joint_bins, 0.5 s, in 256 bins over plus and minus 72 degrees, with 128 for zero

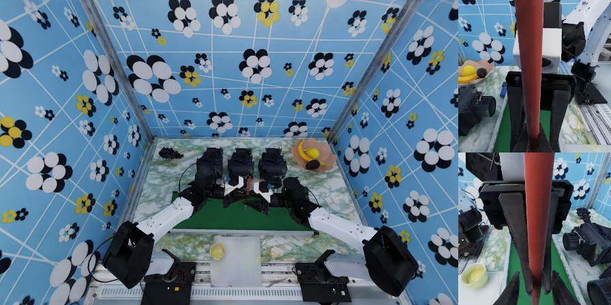R joints 35 75 35 23 -45 -12, 230 0 209, 15 97 -20, 99 -15 0, 34. L joints -31 78 45 13 59 18, 230 0 239, -3 -98 -18, -100 3 1, 8. Camera -105 70 923, 62 0 -78, 1 -100 0

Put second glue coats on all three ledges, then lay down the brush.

118 114 125 115 132 131 93 128 128 128 128 128 128 0
